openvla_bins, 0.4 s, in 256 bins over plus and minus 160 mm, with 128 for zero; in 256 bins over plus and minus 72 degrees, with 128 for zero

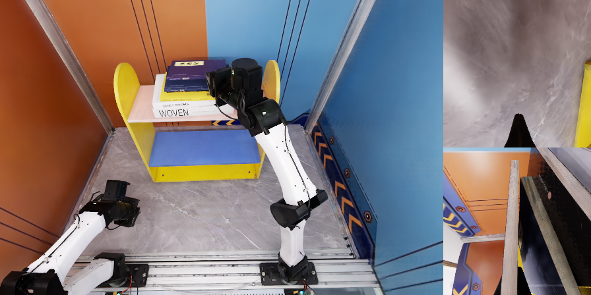R -36 -214 628, -54 -57 61, 2 72 69, 8. L -345 264 844, 9 31 95, 22 -93 29, 0. Camera 873, 0 -64 -77

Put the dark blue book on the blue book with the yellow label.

137 150 109 132 127 129 68 128 128 128 128 128 128 1
